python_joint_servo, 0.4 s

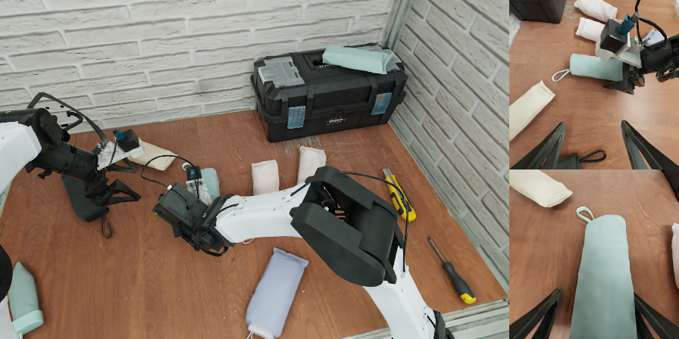R joints 51 125 82 -15 34 40, 386 34 30, 70 1 -71, 2 -100 1, 88. L joints -4 119 104 -67 39 77, 420 170 141, 6 -64 -77, -99 -10 1, 77. Camera -41 -1 701, 61 -13 -78, -21 -98 0
right.servo_j([0.897, 2.175, 1.430, -0.262, 0.586, 0.699])
right.gripper.move(0.088)
left.servo_j([-0.074, 2.085, 1.823, -1.178, 0.684, 1.350])
left.gripper.move(0.077)

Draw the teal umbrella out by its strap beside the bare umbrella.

right.servo_j([0.885, 2.178, 1.404, -0.244, 0.577, 0.696])
right.gripper.move(0.048)
left.servo_j([-0.074, 2.085, 1.823, -1.178, 0.680, 1.350])
left.gripper.move(0.078)
